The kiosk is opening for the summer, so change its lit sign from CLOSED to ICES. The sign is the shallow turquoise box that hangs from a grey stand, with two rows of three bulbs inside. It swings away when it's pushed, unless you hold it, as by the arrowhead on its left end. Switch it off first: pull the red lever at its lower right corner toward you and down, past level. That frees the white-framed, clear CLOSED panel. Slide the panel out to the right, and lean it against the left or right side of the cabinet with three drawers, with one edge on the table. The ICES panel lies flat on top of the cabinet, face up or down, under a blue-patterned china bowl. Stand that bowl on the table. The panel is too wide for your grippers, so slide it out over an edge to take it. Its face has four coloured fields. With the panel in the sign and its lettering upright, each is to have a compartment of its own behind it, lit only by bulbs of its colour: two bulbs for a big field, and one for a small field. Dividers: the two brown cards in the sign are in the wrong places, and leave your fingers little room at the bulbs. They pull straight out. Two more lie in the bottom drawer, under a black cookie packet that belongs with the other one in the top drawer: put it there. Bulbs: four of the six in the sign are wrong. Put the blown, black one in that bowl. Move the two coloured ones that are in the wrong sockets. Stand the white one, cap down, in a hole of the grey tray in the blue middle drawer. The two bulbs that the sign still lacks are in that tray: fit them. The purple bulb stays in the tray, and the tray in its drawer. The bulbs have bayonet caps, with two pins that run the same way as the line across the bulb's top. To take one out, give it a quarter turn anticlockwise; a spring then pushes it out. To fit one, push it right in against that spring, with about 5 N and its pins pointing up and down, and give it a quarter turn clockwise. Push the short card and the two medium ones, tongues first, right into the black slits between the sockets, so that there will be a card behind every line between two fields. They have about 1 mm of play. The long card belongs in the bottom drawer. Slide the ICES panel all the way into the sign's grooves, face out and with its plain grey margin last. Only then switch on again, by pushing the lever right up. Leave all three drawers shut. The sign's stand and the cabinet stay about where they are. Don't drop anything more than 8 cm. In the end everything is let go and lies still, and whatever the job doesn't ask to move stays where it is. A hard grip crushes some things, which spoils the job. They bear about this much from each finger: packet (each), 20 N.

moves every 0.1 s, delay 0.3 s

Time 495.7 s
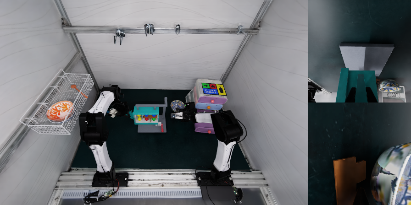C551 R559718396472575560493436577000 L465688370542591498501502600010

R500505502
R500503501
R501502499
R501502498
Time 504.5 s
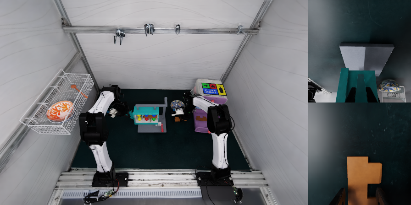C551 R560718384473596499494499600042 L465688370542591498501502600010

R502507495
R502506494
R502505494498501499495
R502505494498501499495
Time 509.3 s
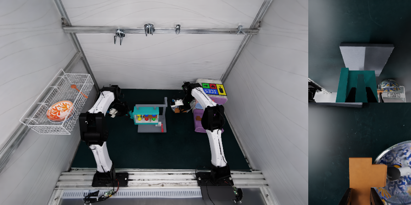C551 R559704394476597496492502600025 L465688370542591498501502600010

R492489510504499504500
R492488507504499504500
R493488506504499504500
R493488506505499504500
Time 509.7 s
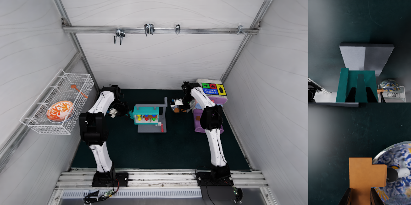C551 R559705396476597496492502600025 L465688370542591498501502600010

R492488507505499504500
R492489507505499504500
R493489507505499504500
R493490505504499504500
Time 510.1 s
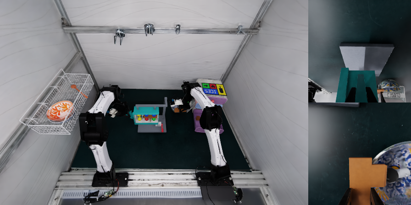C551 R559705395476597495492503600025 L465688370542591498501502600010

R495491503503499503500
R496492502503499502500
R498492501
R499492501
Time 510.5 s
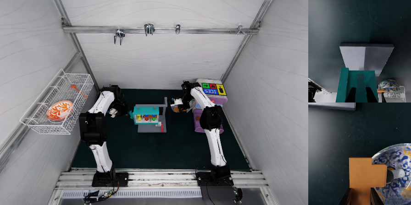C551 R557704397474596497492500600025 L465688370542591498501502600010

R499493499
R500495498
R500498498
R501501498
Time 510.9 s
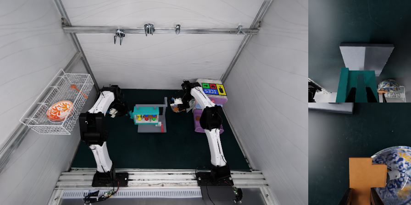C551 R557703398473596499491498600025 L465688370542591498501502600010

R501503498
R501504498
R501504499
R501503499
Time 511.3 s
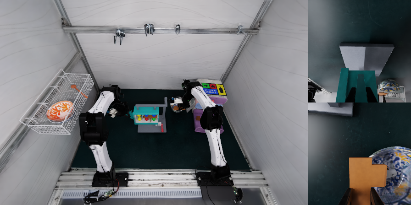C551 R557701398472596501491497600025 L465688370542591498501502600010

R501502500
R501502500
R501502500
hold
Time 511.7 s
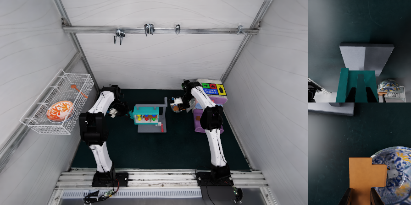C551 R557702397472596500491498600025 L465688370542591498501502600010

R501502500
R501505499
R501508499
R501509499
R501506502
R500504504
R500502504
R500501504
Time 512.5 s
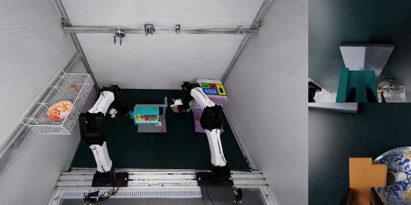C551 R557705396473596497491501600025 L465688370542591498501502600010

R501499504
R501499504
R501499503
R501499502
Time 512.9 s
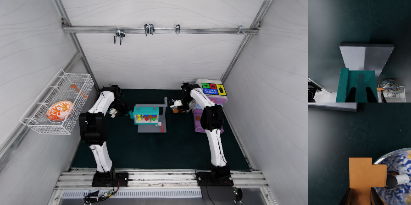C551 R557707396473596498491500600025 L465688370542591498501502600010

R501499502
R501499502
R501499502
R501499502
R501499502
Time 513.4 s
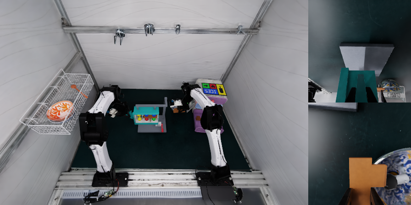C551 R557707396473596498491500600025 L465688370542591498501502600010

hold
hold
hold
hold
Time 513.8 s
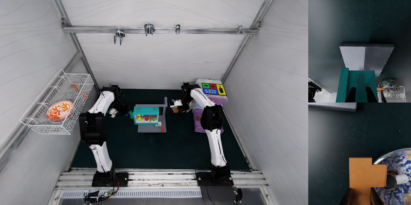C551 R557707396473596499491499600025 L465688370542591498501502600010

hold
hold
R501499499499500500518
R501499499499500500518
R500499499499500500512
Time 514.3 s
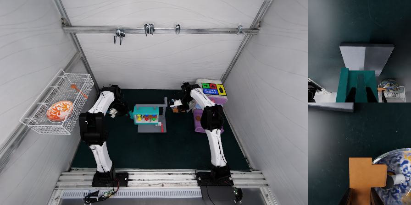C551 R557707397472596500491498600025 L465688370542591498501502600010

hold
hold
hold
R500497500
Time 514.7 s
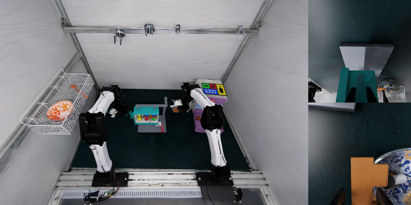C551 R557707397472596499491499600042 L465688370542591498501502600010

R500493500
R500489500
R501489498
R505490493500499499500
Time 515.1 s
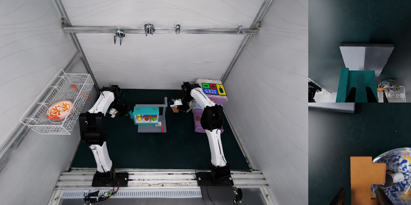C551 R557704397472596500491497600042 L465688370542591498501502600010

R509489488502497498500
R514484484508496498500
R517473488517496499500
R515475495524498499500
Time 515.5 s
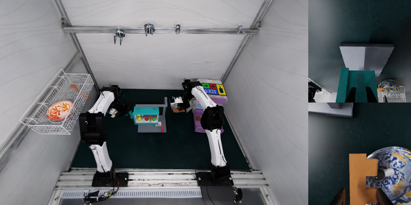C551 R557700397472596501490496599042 L465688370542591498501502600010

R511483504528499499500
R507496511528501499500
R504504514527502499500
R503506516527503499500
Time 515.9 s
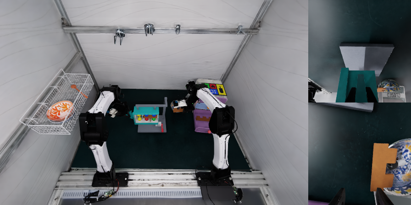C551 R562694387474596508487488598042 L465688370542591498501502600010

R502503515529504499500
R499500515532505500500
R498498515534506501500
R497497517535507501500
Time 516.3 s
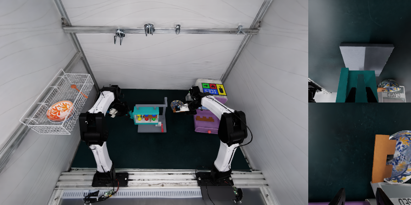C551 R565697385477593530487467593042 L465688370542591498501502600010

R498496518537508501500
R498494519538508502495
R499492518539508502495
R499487518540508503500
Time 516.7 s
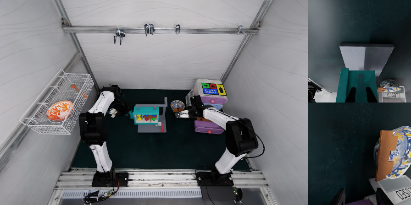C551 R566701382480584550489448584042 L465688370542591498501502600010

R499483518541509504500
R499480516541509504500
R500480515542509504500
R501484513539508504500
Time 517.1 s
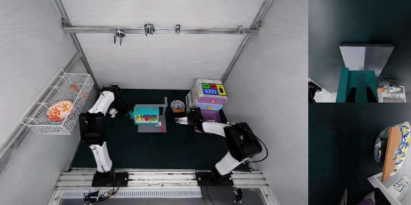C551 R567707381484569571490428568038 L465688370542591498501502600010

R503485510537508504500
R502475510531506504500
R501469511526505505500
R501468511522504505500
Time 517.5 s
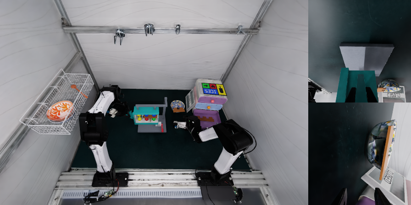C551 R566711382488547588492412546038 L465688370542591498501502600010

R501478509516503504500
R500489507510502503500
R500490509508502502500
R500490511507502503500
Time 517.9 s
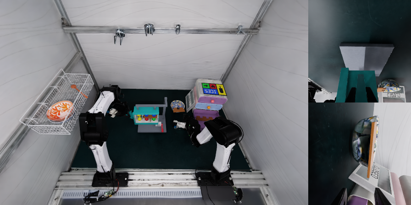C551 R567707385491529595494404529038 L465688370542591498501502600010

R501493508506502502500
R502495504505502502500
R502497501504502502500
R502496501504502502500
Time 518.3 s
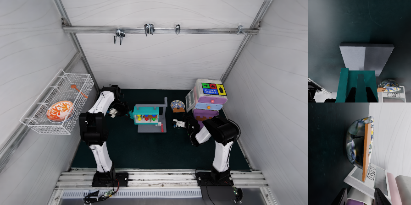C551 R566706387491526596495403525038 L465688370542591498501502600010

R502496501504502502500
R503496501504502502500
R502496501504502502500
R502494501504501502500
R501494500503501502500
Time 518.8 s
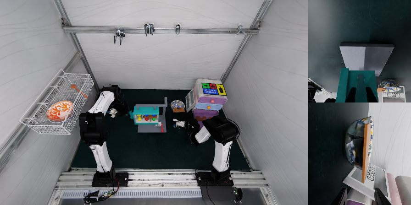C551 R566706388491525596495403525038 L465688370542591498501502600010

R501496500
hold
hold
R500502498
